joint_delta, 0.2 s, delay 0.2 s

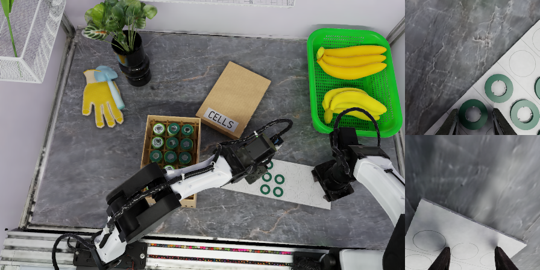R joints 2 90 47 -54 0 67, 217 -298 18, -9 0 -100, -91 -41 9, 50. L joints -55 119 78 -18 -1 -2, 283 -99 18, 29 -40 -87, -80 -60 1, 38. Camera 43 53 901, 34 2 -94, 6 -100 0

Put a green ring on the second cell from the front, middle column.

R501503496498498504501 L500498503497496500488
